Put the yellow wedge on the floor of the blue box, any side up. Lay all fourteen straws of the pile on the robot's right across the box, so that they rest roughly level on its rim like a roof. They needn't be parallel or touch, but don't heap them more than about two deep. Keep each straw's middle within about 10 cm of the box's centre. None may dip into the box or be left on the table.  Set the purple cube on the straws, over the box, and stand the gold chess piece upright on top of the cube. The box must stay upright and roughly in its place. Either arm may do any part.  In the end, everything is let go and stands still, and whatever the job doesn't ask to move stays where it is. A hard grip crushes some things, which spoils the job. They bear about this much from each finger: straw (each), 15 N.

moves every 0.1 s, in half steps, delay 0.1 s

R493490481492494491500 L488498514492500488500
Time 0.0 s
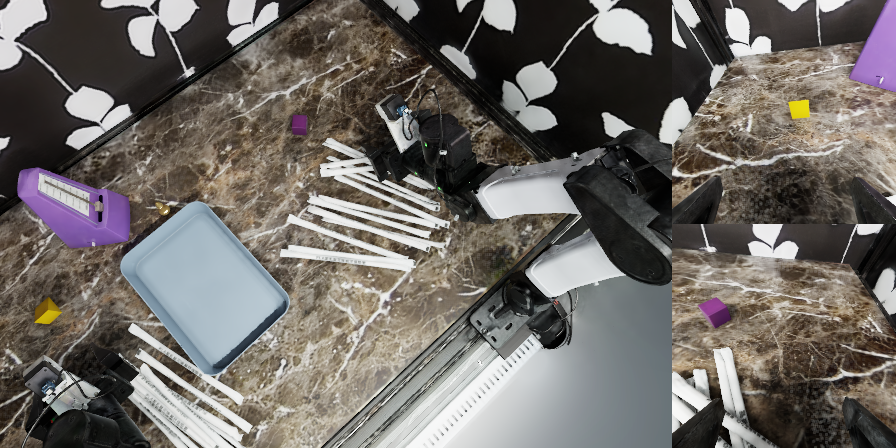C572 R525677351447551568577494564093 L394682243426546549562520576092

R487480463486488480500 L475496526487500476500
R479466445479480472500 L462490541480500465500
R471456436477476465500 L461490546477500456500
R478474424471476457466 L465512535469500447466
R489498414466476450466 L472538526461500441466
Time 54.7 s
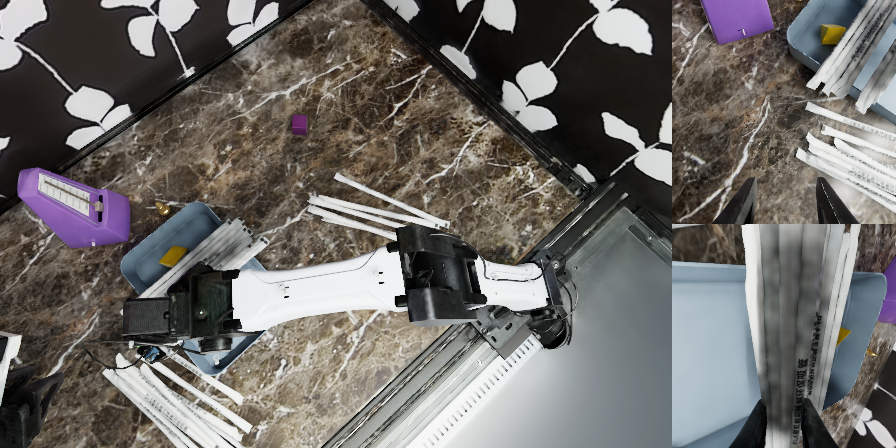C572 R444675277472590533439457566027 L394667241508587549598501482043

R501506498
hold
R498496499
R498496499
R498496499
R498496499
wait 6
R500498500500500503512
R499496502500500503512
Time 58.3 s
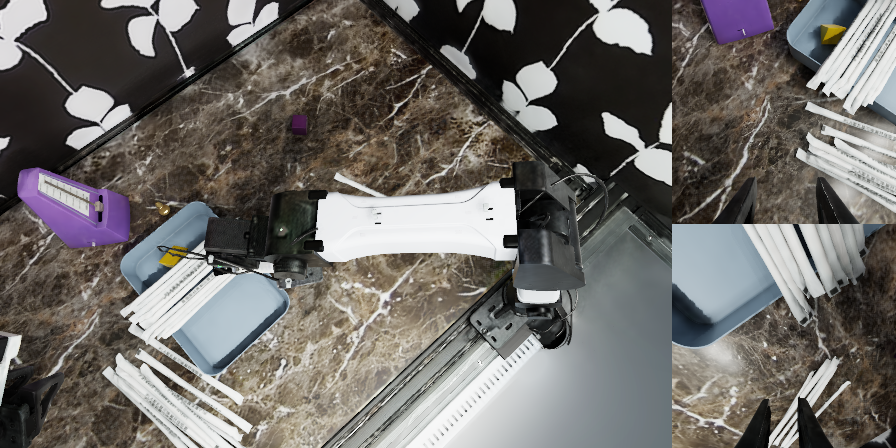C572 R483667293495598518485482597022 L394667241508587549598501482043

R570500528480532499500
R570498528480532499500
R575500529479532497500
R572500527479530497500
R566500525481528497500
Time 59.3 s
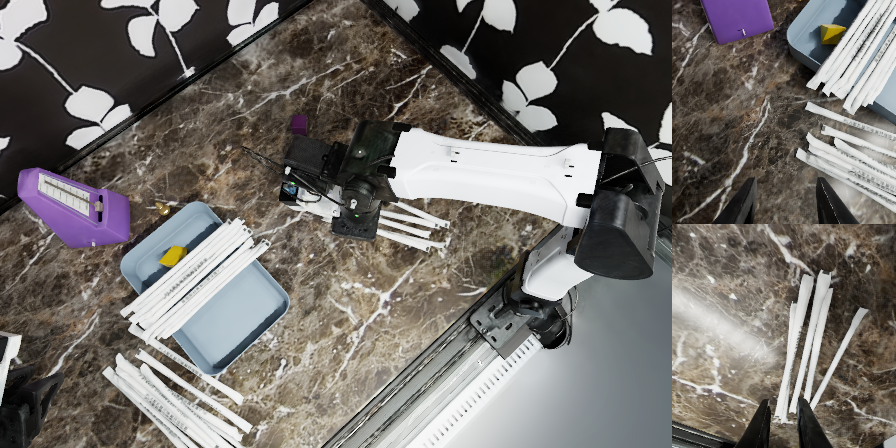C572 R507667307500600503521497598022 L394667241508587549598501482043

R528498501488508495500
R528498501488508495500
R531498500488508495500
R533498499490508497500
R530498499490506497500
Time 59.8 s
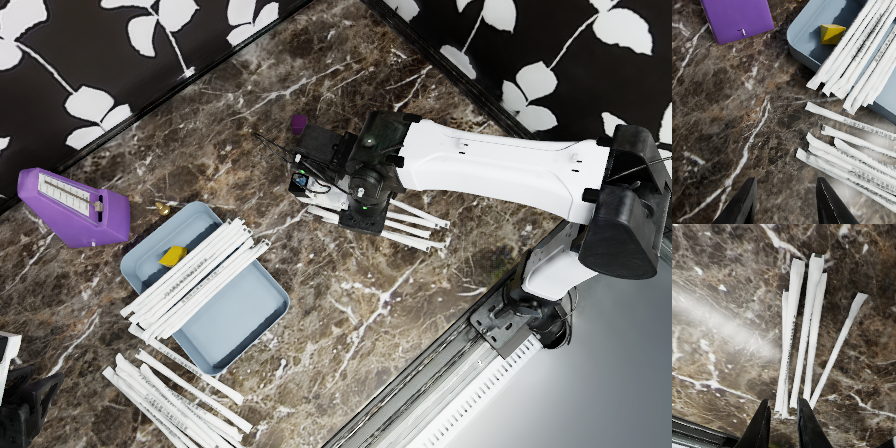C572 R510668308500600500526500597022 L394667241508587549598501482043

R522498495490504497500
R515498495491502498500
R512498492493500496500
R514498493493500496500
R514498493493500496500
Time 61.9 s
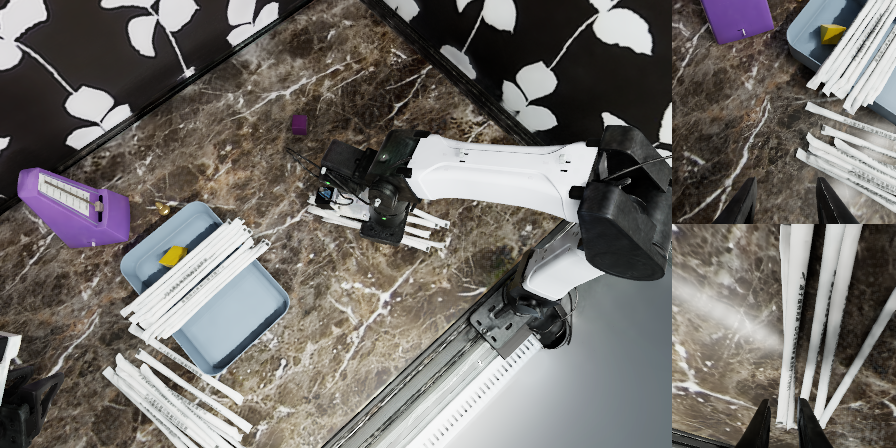C572 R520681307504600494530505595022 L394667241508587549598501482043

R484542510503500505500
R485538508
R488534508
R489532507
R490532505
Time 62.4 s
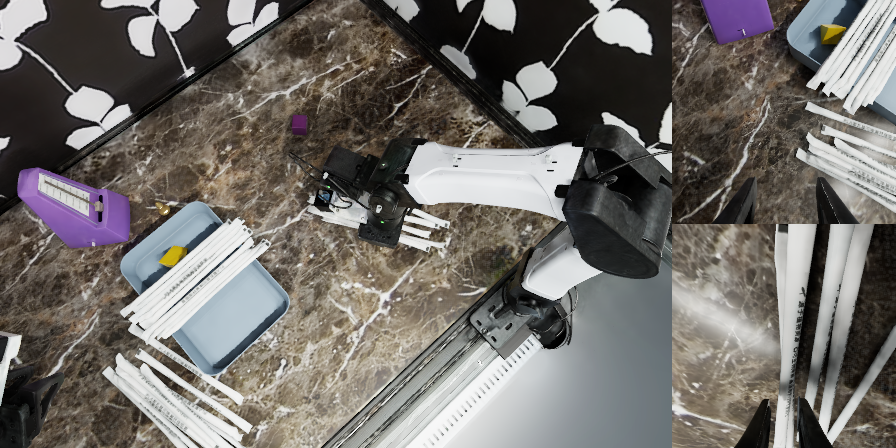C572 R519686307501600495530504595022 L394667241508587549598501482043

R492532503
R493532505
R495528503
R495522503
R495516503
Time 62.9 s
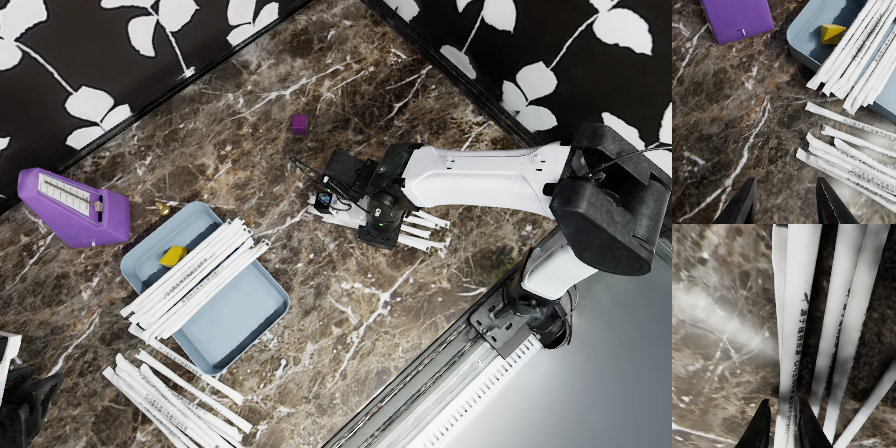C572 R519689308501600495530504595022 L394667241508587549598501482043

R495516503
R496516502
R496516502
R499512502
R499506502
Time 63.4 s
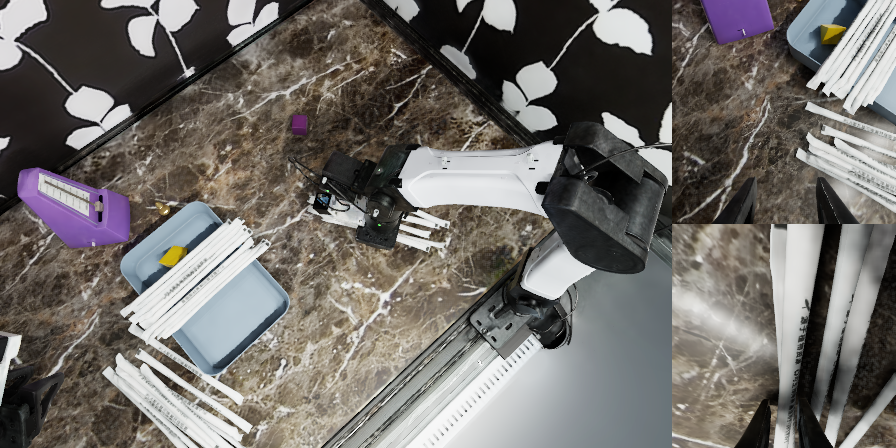C572 R518691308501600495530504595022 L394667241508587549598501482043

hold
hold
hold
hold
R500500500500500500489
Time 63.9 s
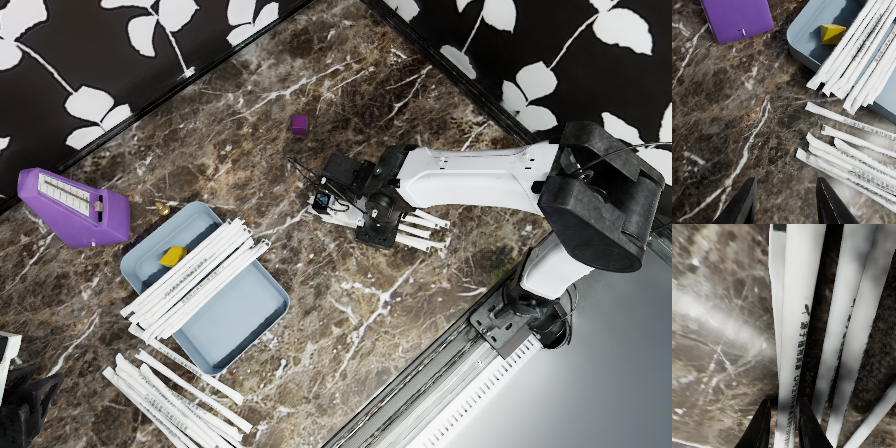C572 R518691308501600495530504595022 L394667241508587549598501482043

R500500500500500500489
R500500500500500500494
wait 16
R500474500
R500450500501498498500
R497406500507484501500
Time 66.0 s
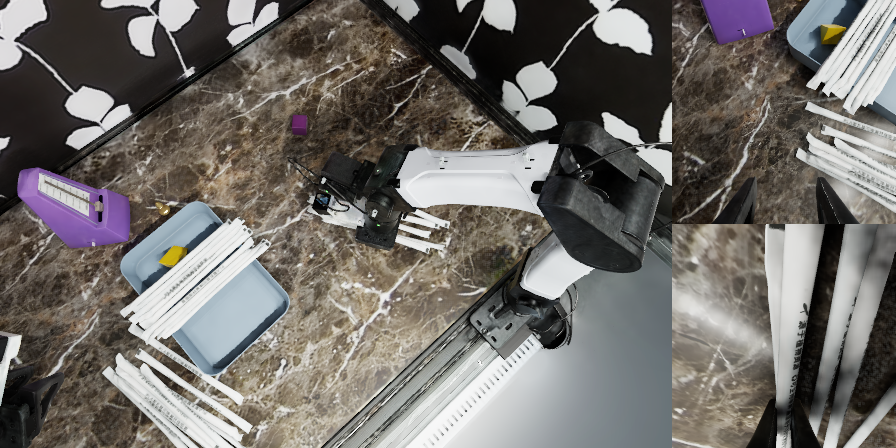C572 R518691308501600495530504595012 L394667241508587549598501482043

R489366501516470506500
R468372491519460508500
R452400473519456506500
R458442467514462499500
R453470465514466496500
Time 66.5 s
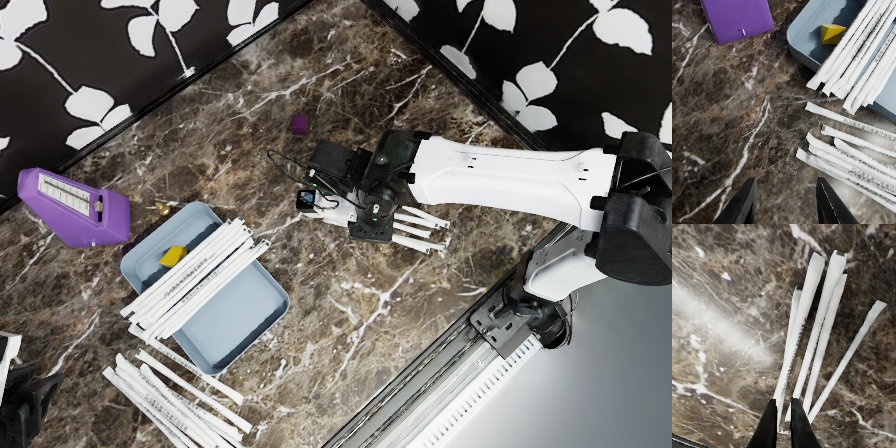C572 R511672306496600502512498599012 L394667241508587549598501482043

R442484469514470496500
R426488466516470500500
R440488478514478502500
R437486478515478505500
R429484476516478506500
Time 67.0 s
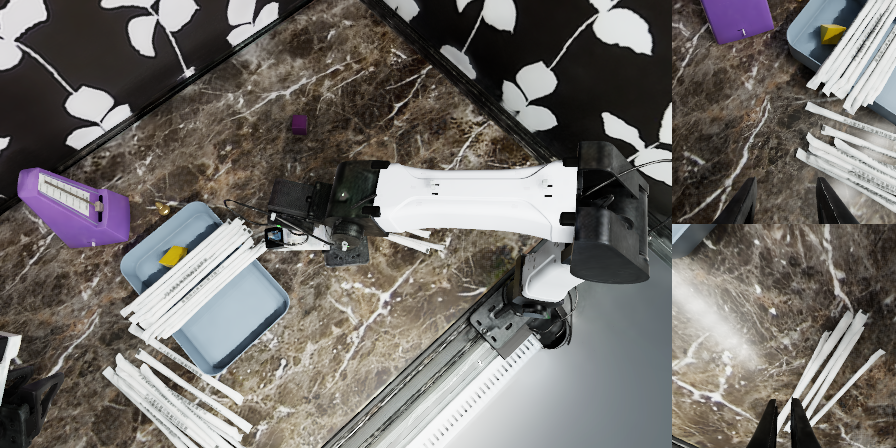C572 R499671298498600508492492599012 L394667241508587549598501482043

R412484467518472507500
R431486473513478506500
R433486477513478506500
R429484476515476507500
R412484467516472509500
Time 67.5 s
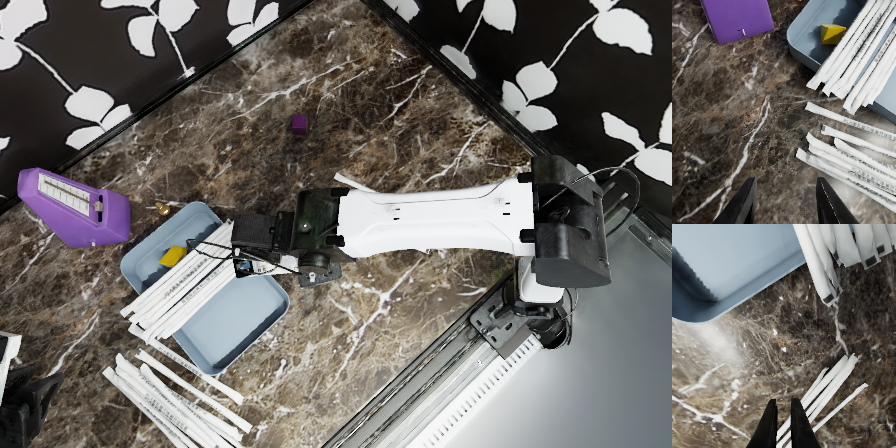C572 R487671292495599514478486597012 L394667241508587549598501482043

R432486471513476506500
R434488473513476506500
R428486473515476505500
R414484466516472506500
R435486468513476506500
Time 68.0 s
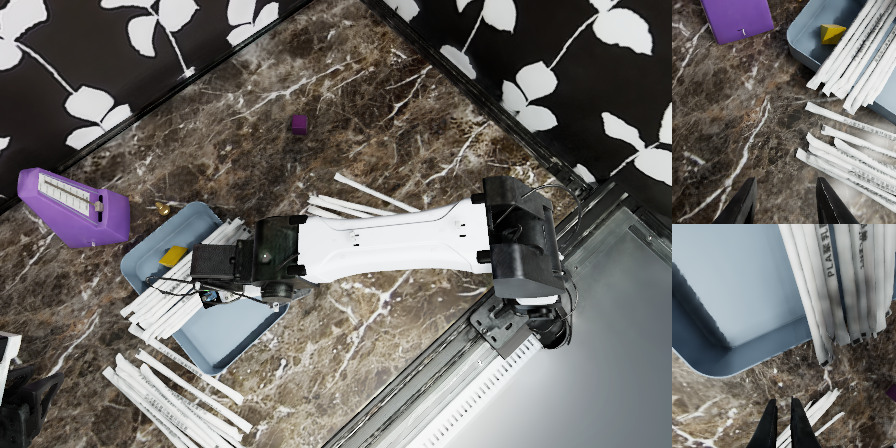C572 R472671285490598519464479591012 L394667241508587549598501482043

R439488469513476503500
R437486470516474503500
R419486465516472506500
R439490469513476503500
R452498473514476502500
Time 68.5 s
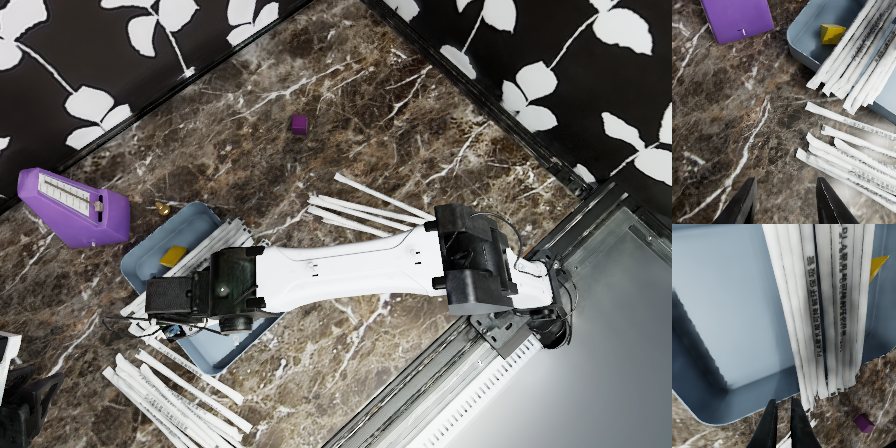C572 R458671277484596523451472582012 L394667241508587549598501482043

R462502480514478502500
R460504482513478503500
R462504480512480505500
R465498483509486505500
R471498488508490506500
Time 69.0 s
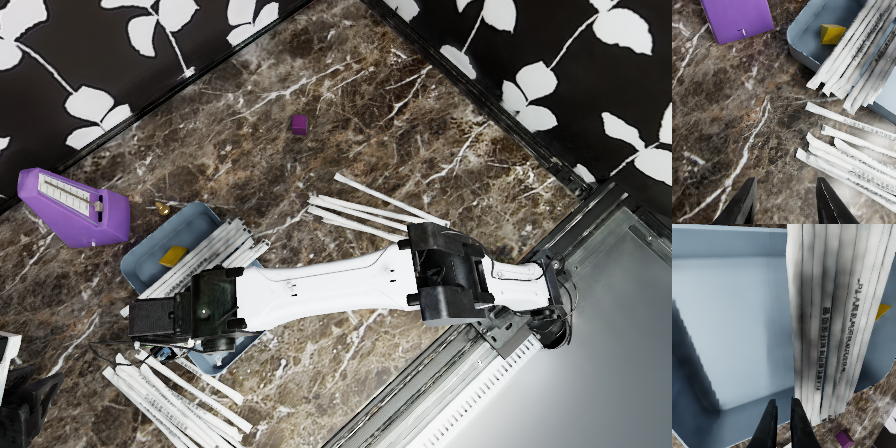C572 R452674274483595525441470575012 L394667241508587549598501482043

R478500492506492508500
R487504494506492505500
R490510494506494505500
R492510494506494505500
R491510492505494507500
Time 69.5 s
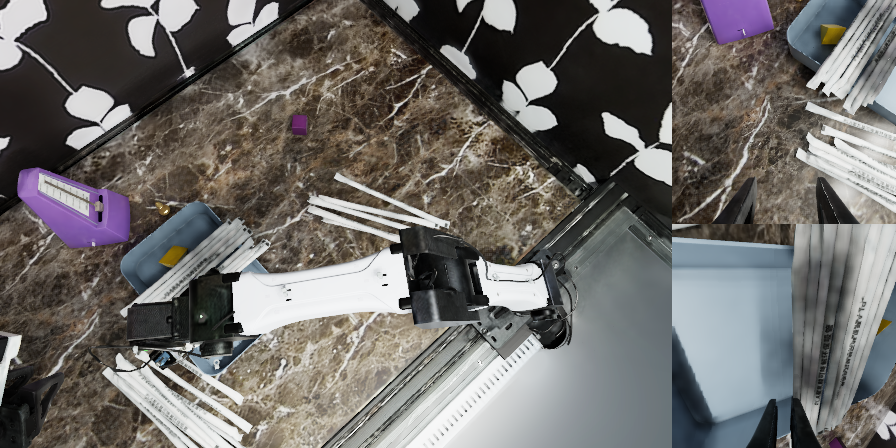C572 R450677273481595526437468571012 L394667241508587549598501482043

R491500492505496507500
R487488491503496508500
R485482493502498510500
R488482492503498508500
R491482492502498507500
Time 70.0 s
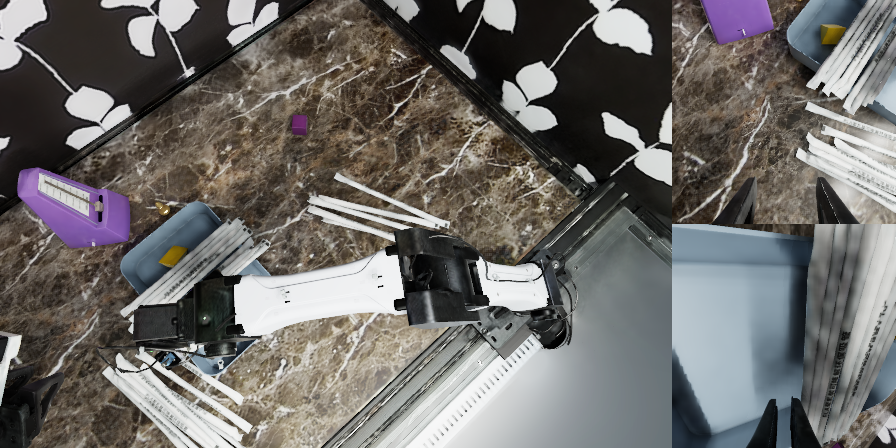C572 R450680273481594527436467570012 L394667241508587549598501482043

R491482492502498507500
R492484494503498505500
R494484495
R496486499
R496486502
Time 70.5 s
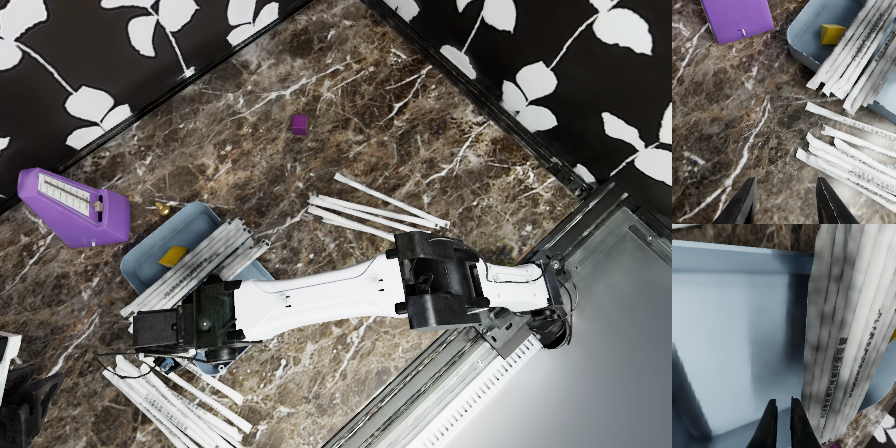C572 R450679272480594528436466569012 L394667241508587549598501482043

R496486502
R496488502
R497488500
R497488500
R497488500
R497490500
R497494500
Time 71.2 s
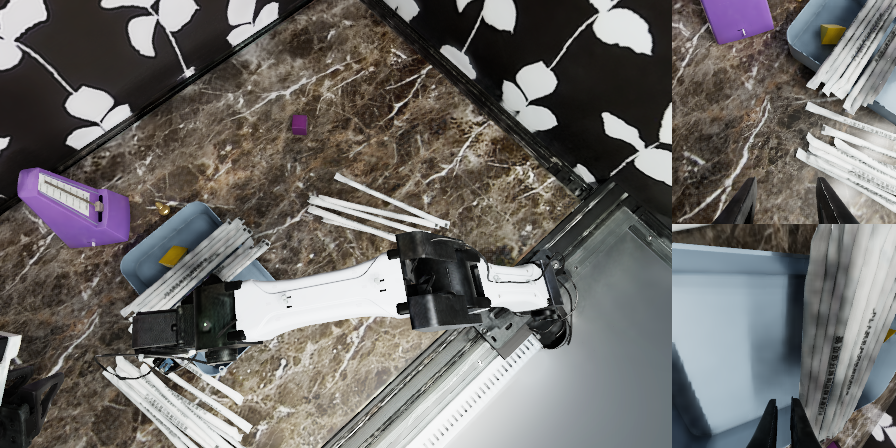C572 R450678272479594528436465569012 L394667241508587549598501482043

hold
hold
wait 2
R504476498496510499500
R508452494491520498500
R528436501485534495512
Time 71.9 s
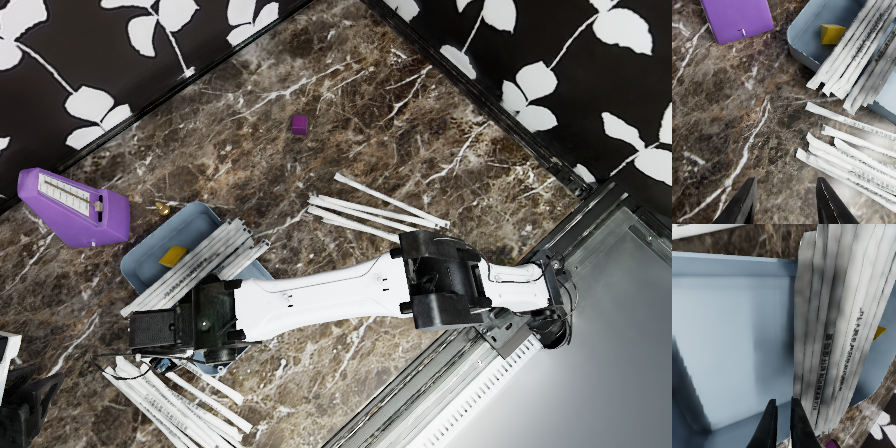C572 R449677272478593528437464569012 L394667241508587549598501482043

R556450508481544489512
R590494524478548479507
R605510537478548479500
R597512543479544485500
R589512547479542490500
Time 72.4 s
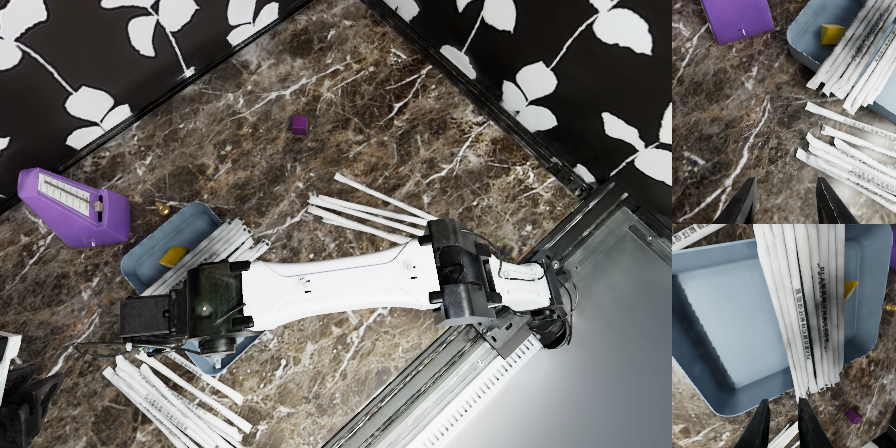C572 R457664275484596524455471585023 L394667241508587549598501482043

R580516545480540493500
R577522539480538493500
R574522539481538494500
R574522539481540494500
R574520537481538494500
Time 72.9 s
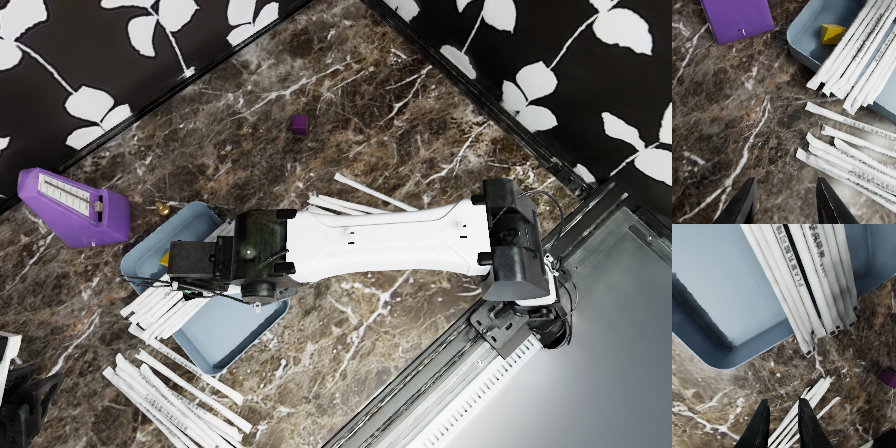C572 R473663286492598519476480595023 L394667241508587549598501482043

R575520538480538496500
R577522539480538496500
R575522535480538493500
R574522537480538493500
R576522534480538493500
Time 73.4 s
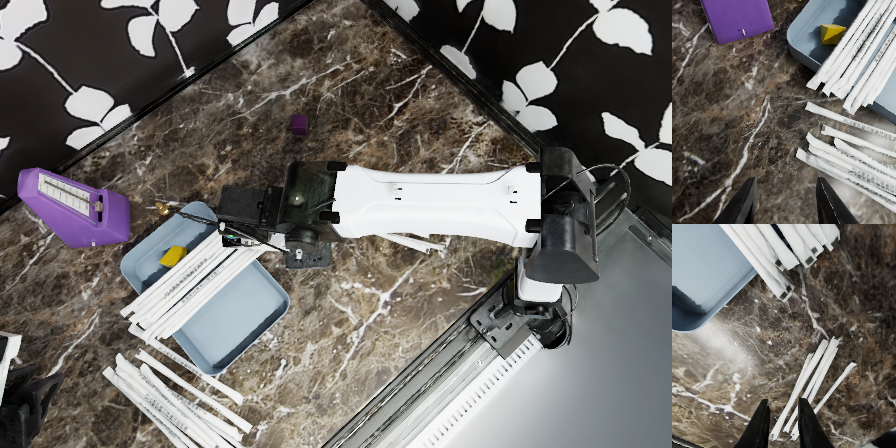C572 R487663296496599513497487599023 L394667241508587549598501482043

R581524532478536492500
R573520528480534493500
R563520522481528494500
R556522514482524493500
R549524507484520491500
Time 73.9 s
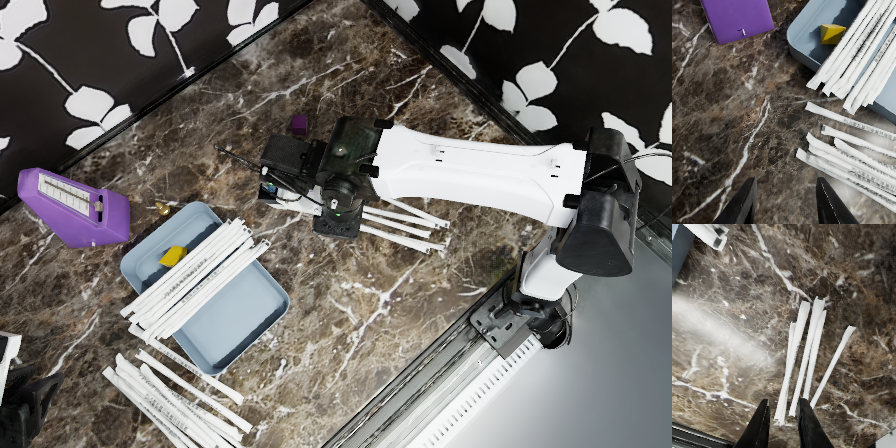C572 R500663307497600505521496598023 L394667241508587549598501482043

R540522502485516493500
R535522499487514491500
R535522496487512491500
R535520496487512491500
R535522496487510491500
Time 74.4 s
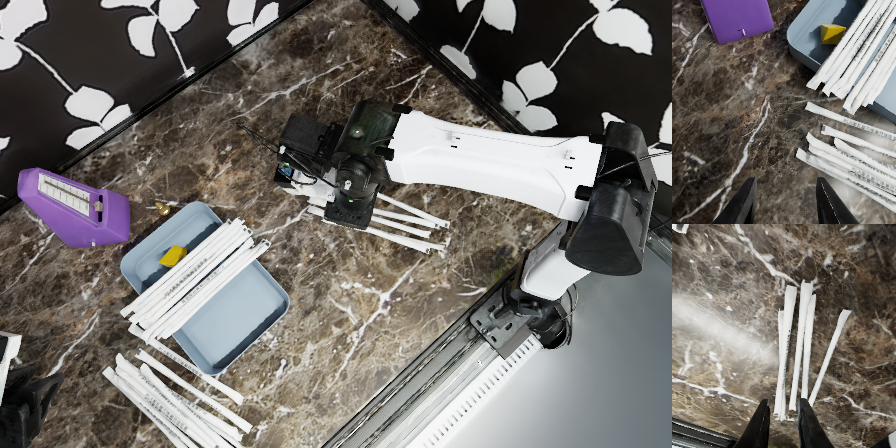C572 R505663310498600502528499596023 L394667241508587549598501482043

R535520496487510491500
R535520496487510491500
R531520492487508491500
R526520488488506490500
R523522485489504491500
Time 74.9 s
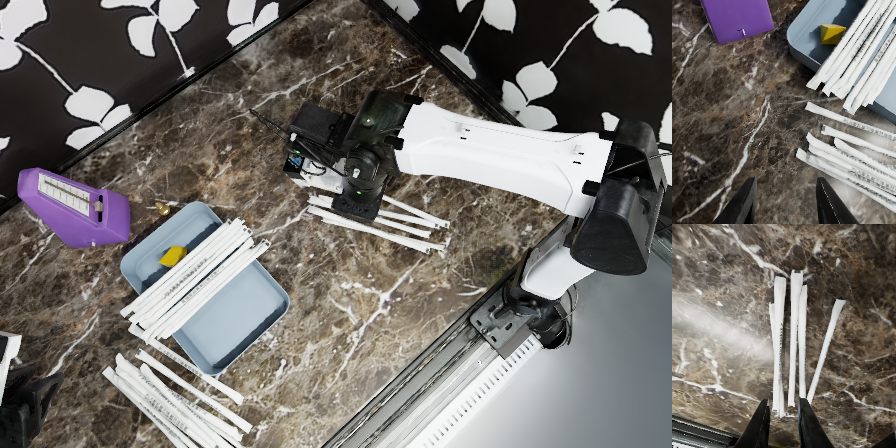C572 R508663312497600500533501594023 L394667241508587549598501482043

R520522486489504491500
R520520486489504491500
R517520486489504491500
R516518487491504492500
R512514492494502495500
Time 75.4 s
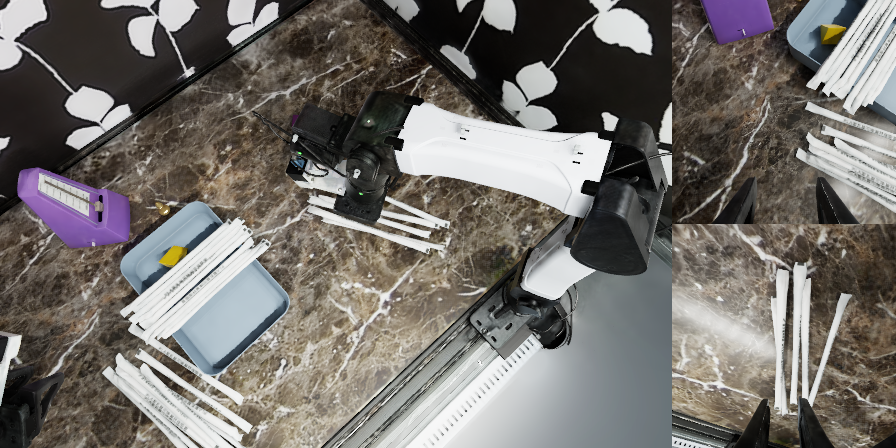C572 R509664311499600498533502594023 L394667241508587549598501482043

R507510495495502496500
R503506500
hold
hold
hold
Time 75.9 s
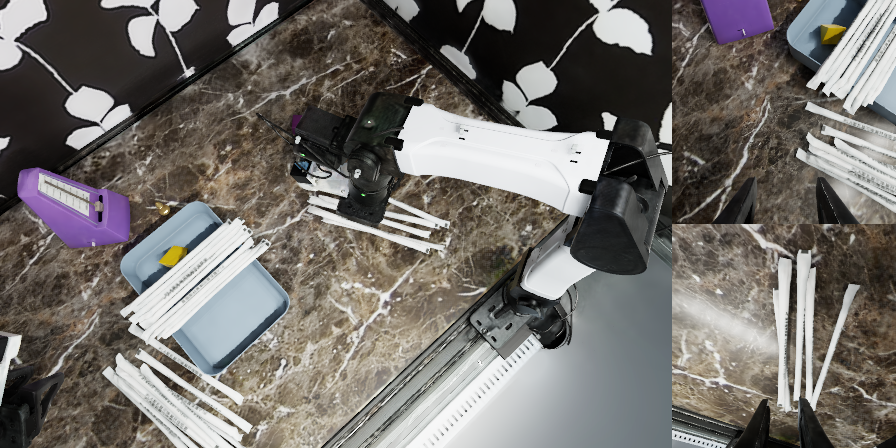C572 R511665311501600495535504594023 L394667241508587549598501482043

hold
hold
hold
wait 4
R504518498
R508536497
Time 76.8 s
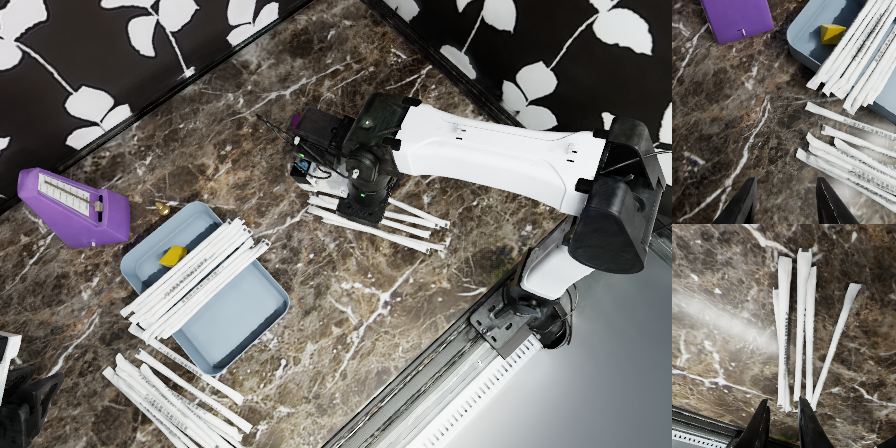C572 R511666311501600495535504594023 L394667241508587549598501482043

R514564493
R511572493503502503500
R501564498505502507500
R490552505505502510500
R482542509507502511500
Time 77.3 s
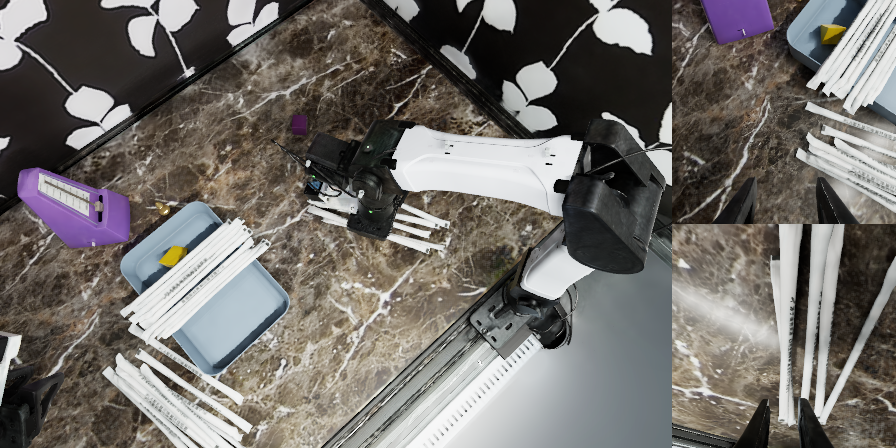C572 R516678308506600493535505593023 L394667241508587549598501482043

R485538508505502510500
R489536507505502507500
R490528505503502505500
R490522505
R492520503
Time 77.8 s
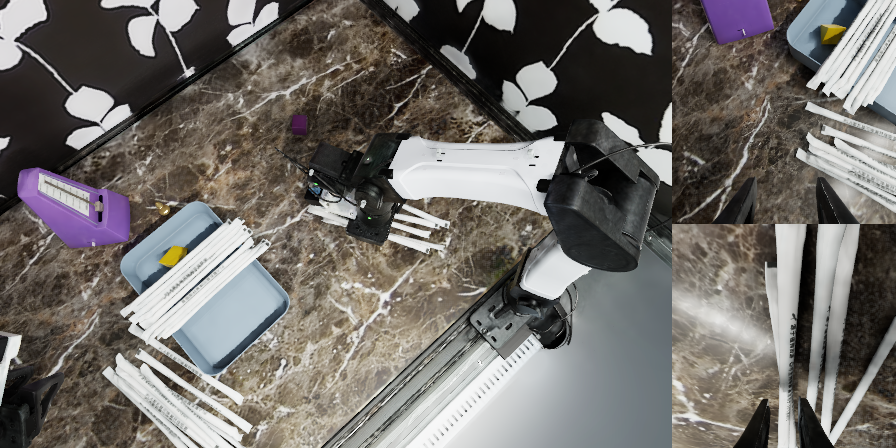C572 R515685308503600494536504593023 L394667241508587549598501482043

R495522503
R497522503
R497524503
R497516503
R496510502
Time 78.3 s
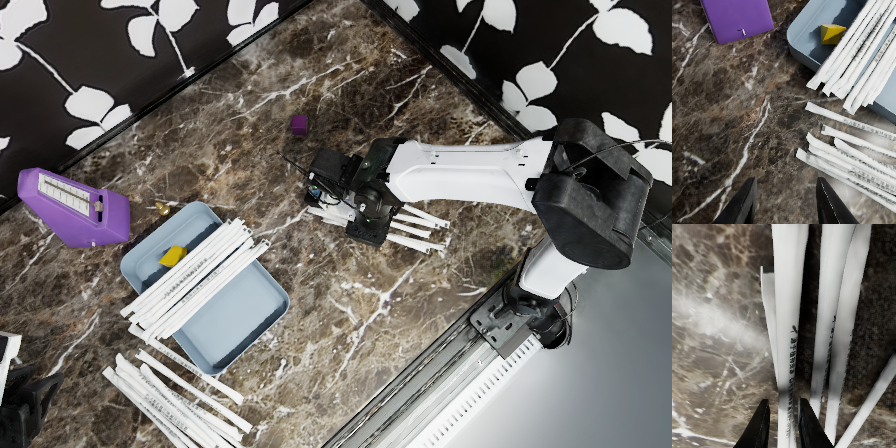C572 R515689309502600494536504593023 L394667241508587549598501482043

R496506502
R499506502
R499504502
R500504500
hold
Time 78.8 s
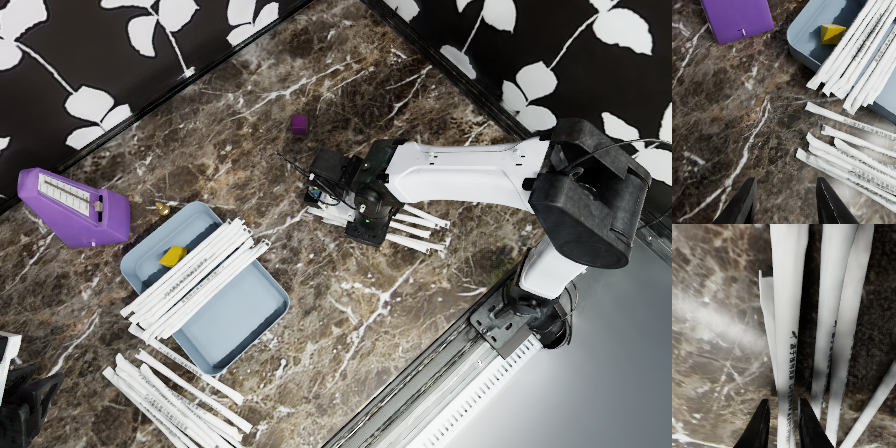C572 R514689309502600495536504593023 L394667241508587549598501482043

hold
hold
hold
hold
R500500500500498500484
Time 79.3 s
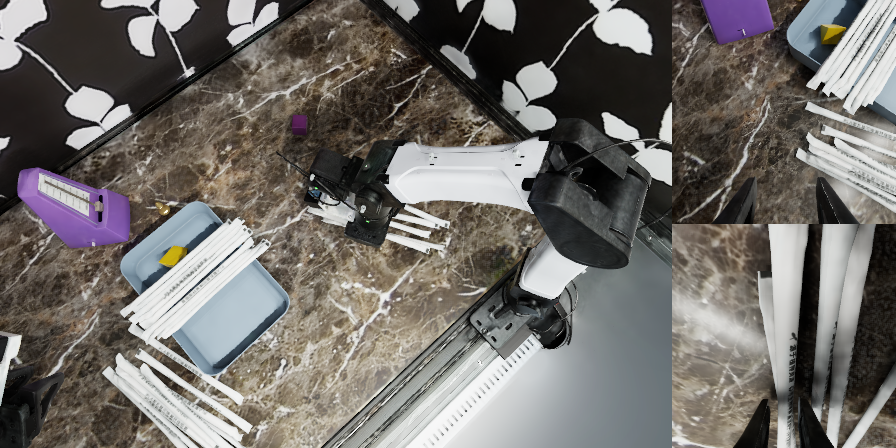C572 R514690309501600495536504593023 L394667241508587549598501482043

R500500500500498500484
R500500500500498500493
hold
hold
hold
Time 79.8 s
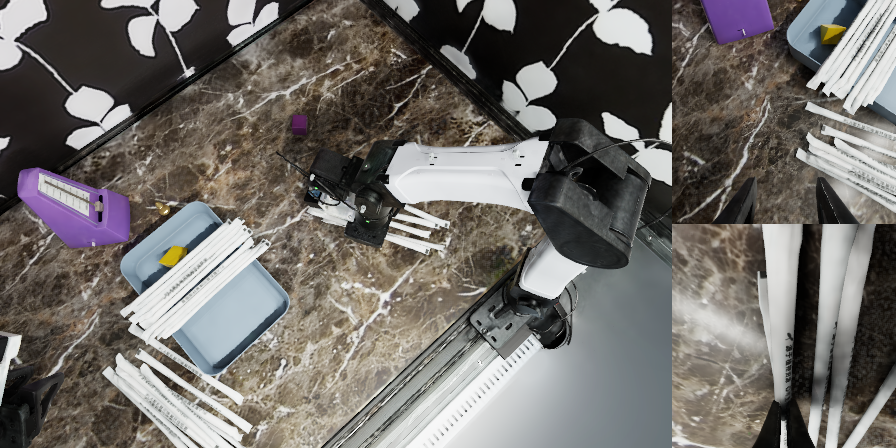C572 R514690309501600495536504593006 L394667241508587549598501482043

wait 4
R500476500
R500450500
R496408499507484501500
R490372499515468505500
R466380487519458508500
R449410470520454504500
R456450465514462499500
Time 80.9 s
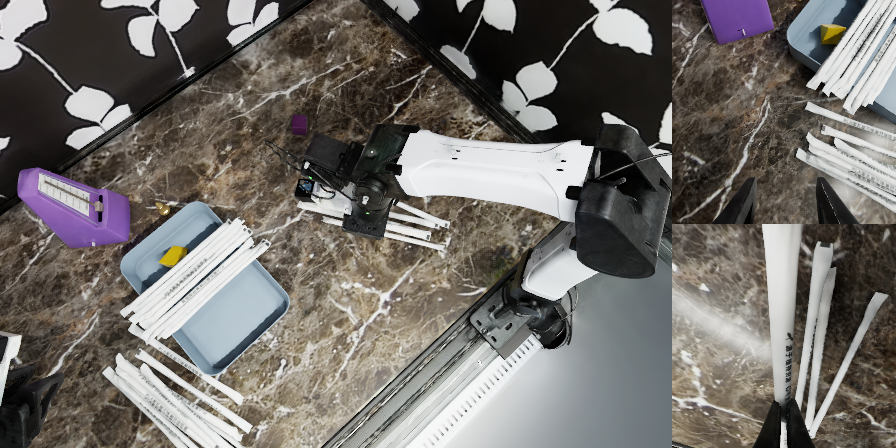C572 R511676309498600499527501596006 L394667241508587549598501482043

R450476466514466496500
R442490469514470496500
R425492465516468500500
R443490475512476502500
R440486478513478503500
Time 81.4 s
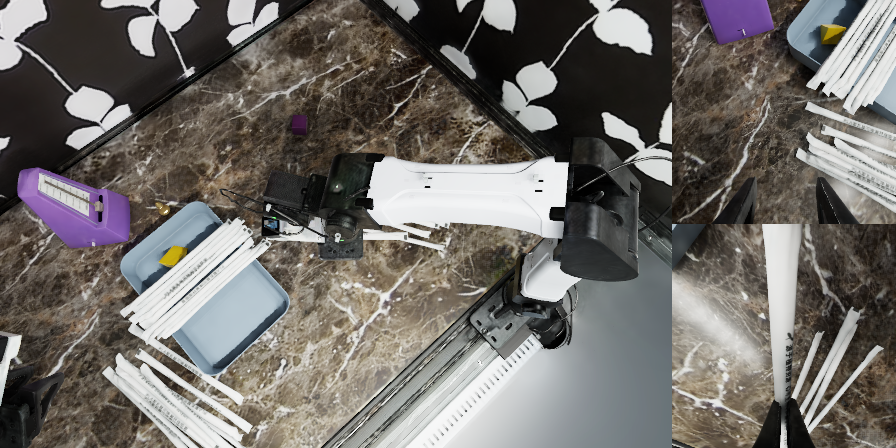C572 R498672299498600507500493600006 L394667241508587549598501482043

R431486476515476505500
R414486466516470506500
R438490471512476505500
R438490474513476506500
R433488474515476505500
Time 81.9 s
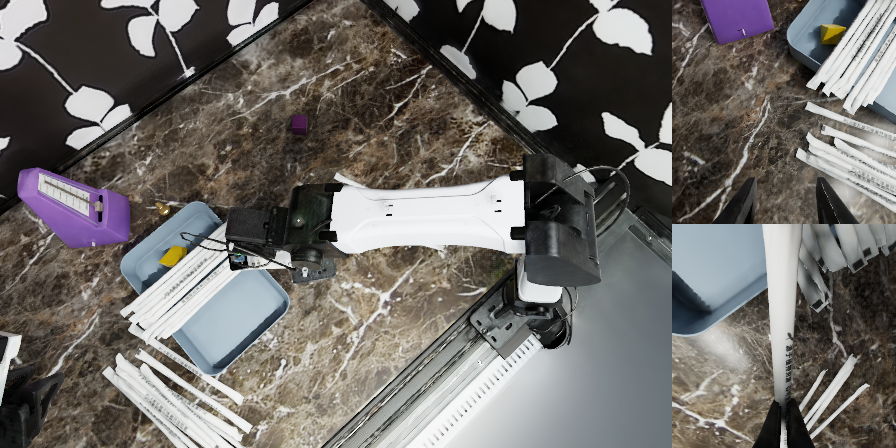C572 R486672293496599512484487598006 L394667241508587549598501482043

R412486464518470507500
R434488470513476506500
R441490471513476503500
R434488473515474505500
R415486464516470506500
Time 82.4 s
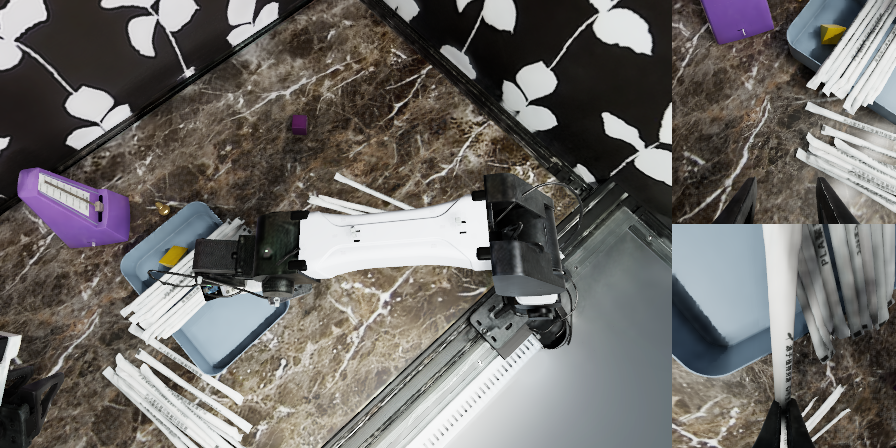C572 R474671287491598518469480593006 L394667241508587549598501482043

R438490468513476503500
R441492468513476503500
R439490469514474502500
R425488465516470503500
R442492469513476503500
